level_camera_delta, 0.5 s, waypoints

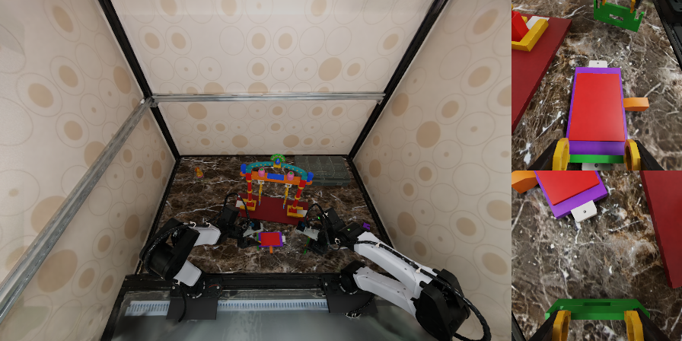R 238 827 289, -39 90 19, 42 -1 91, 57. L 10 845 316, 83 55 3, 4 0 -100, 57. Camera 897, 0 76 65, 100 0 0

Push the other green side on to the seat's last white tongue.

R435501537503448504487 L500500500500500500487
